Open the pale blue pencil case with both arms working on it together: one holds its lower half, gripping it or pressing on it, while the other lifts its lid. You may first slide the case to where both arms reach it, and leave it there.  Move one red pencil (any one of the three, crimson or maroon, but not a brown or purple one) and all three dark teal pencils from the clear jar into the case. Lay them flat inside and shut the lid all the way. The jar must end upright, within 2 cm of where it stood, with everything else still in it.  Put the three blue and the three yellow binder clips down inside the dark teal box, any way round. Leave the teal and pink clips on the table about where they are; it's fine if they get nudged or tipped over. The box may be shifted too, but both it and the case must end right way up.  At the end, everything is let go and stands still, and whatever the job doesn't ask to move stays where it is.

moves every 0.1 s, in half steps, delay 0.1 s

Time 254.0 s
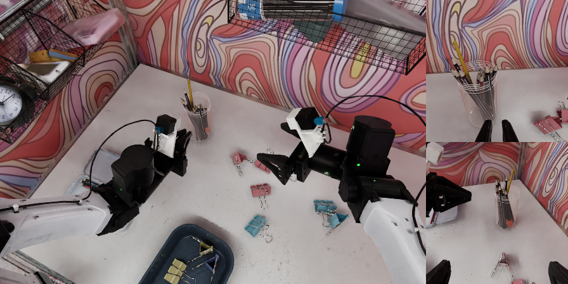C558 R531626331424532556560502580094 L484637344545520587589498455009

L489522518490440509500
L479534516488454511500
L480536510489462512500
L484530509491466511500
L498526507492470510500
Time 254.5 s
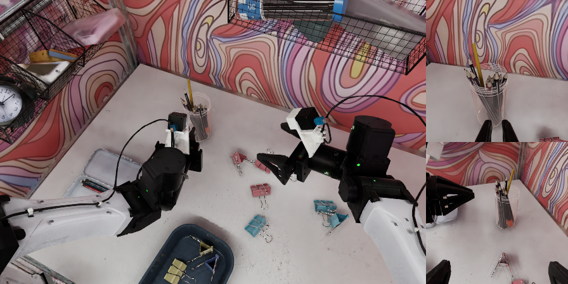C558 R531626331424532556560502580094 L486635345521522595598497479009

L504524504492470510500
L503526503492470510500
L498528504494474511500
L491530505494480511500
L486530505494484511500
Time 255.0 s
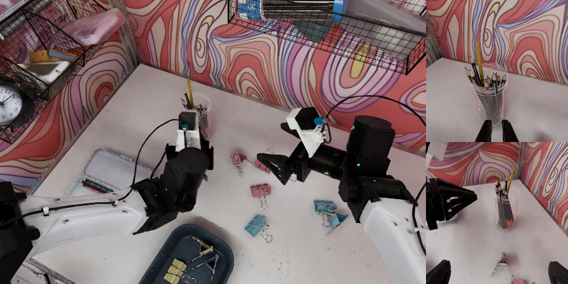C558 R531626331424532556560502580094 L489634344509523597600496491009

L487528506495488510500
L491524505495492510500
L494522505497492511500
L496520504497494508500
L497512503498496507500
